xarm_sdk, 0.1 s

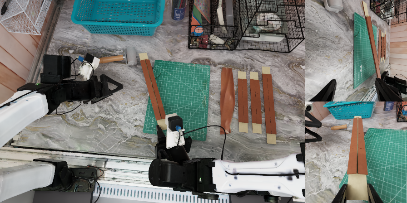R 155 -12 89, 85 31 -43, 26 -95 -18, 29. L 278 153 103, 29 -75 -60, -5 -64 77, 64. Camera -1 -3 721, 36 4 -93, 2 -100 -4
right.set_servo_cartesian([155.0, -12.0, 89.2, -157.1, -62.1, -5.2])
right.set_gripper_position(285)
left.set_servo_cartesian([277.7, 152.5, 103.4, 128.0, -13.0, 11.5])
left.set_gripper_position(625)

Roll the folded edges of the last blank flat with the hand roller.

right.set_servo_cartesian([135.1, -32.5, 71.5, -175.1, -63.9, 4.3])
right.set_gripper_position(0)
left.set_servo_cartesian([311.8, 151.2, 111.0, 130.0, -29.7, -4.3])
left.set_gripper_position(622)
